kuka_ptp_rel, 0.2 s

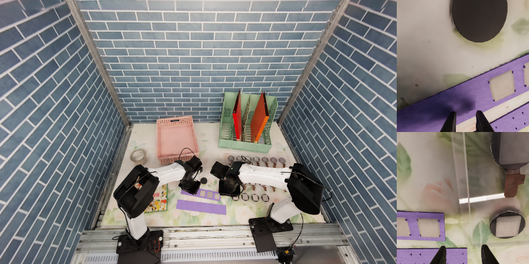R joints 49 87 50 -52 0 63, 156 -123 48, -1 1 -100, -24 -97 0, 36. L joints -46 103 59 -40 13 -11, 198 48 22, -10 -23 -97, -57 -79 24, 21. Camera -139 68 891, 66 -8 -75, -11 -99 1

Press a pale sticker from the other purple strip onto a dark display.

R: PTP_REL {A1 1.57, A2 3.58, A3 1.74, A4 1.69, A5 -0.04, A6 2.00}
R: GRIP(35.9)
L: PTP_REL {A1 -0.05, A2 0.43, A3 -0.14, A4 0.48, A5 -0.11, A6 -0.18}
L: GRIP(12.8)
